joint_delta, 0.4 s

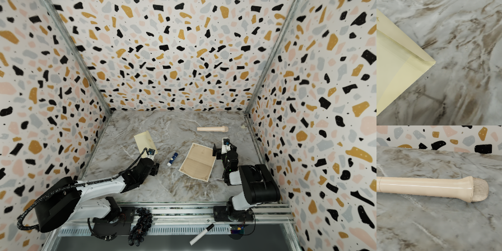R joints 3 87 11 62 3 -3, 359 -290 103, 97 1 -24, 3 -100 6, 94. L joints -46 72 22 7 -28 -15, 268 140 68, 78 -14 -60, -26 -96 -12, 69. Camera -126 -61 883, 64 -2 -77, -1 -100 1

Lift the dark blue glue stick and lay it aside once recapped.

L462561568459571489491
